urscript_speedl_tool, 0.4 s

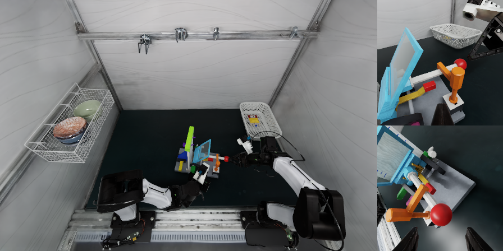R 229 733 388, -75 58 32, 66 58 48, 53. L 84 724 322, 58 19 79, 81 2 -59, 0. Camera 862, -1 76 65, 100 1 0

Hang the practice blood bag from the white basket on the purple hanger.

speedl(in_tool([0.002, -0.002, -0.017, 0.00, 0.00, 0.00]), a=5) # right
rq_move(111) # right
speedl(in_tool([0.002, 0.000, -0.009, 0.00, 0.00, 0.00]), a=5) # left
rq_move(255) # left
